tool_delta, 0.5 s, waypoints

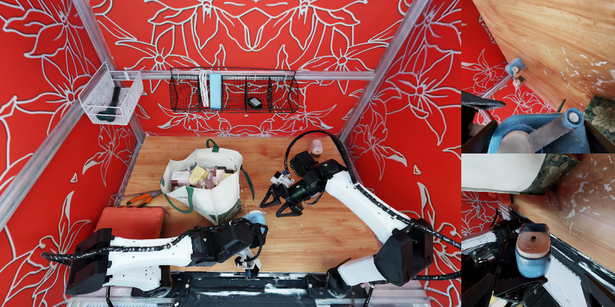R 143 669 328, -72 66 -21, 67 74 0, 90. L 86 722 276, 61 59 53, -73 67 10, 85. Camera 880, 0 76 65, 100 0 0

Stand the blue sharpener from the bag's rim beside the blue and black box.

R500494572498502502501 L500500500500500500459
